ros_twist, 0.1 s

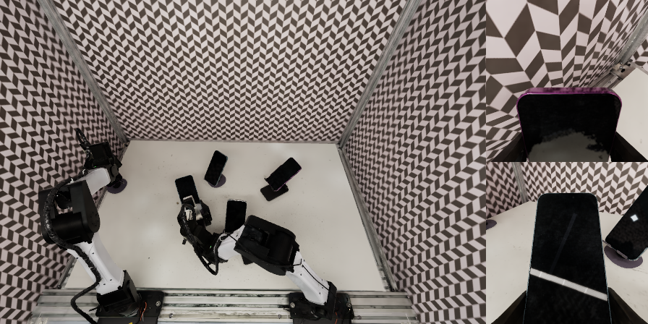R 315 146 81, 90 36 -23, 37 -93 2, 71. L 475 541 130, 53 64 -55, 77 -64 -1, 71. Camera -96 -47 869, 63 0 -78, 1 -100 1

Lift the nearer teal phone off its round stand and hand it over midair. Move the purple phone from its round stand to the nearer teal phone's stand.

right_twist: {linear: {x: -0.001, y: -0.008, z: 0.032}, angular: {x: -0.15, y: 0.06, z: 0.00}}
right_gripper: {position: 0.060}
left_twist: {linear: {x: -0.015, y: -0.035, z: 0.085}, angular: {x: -0.03, y: 0.00, z: -0.04}}
left_gripper: {position: 0.060}
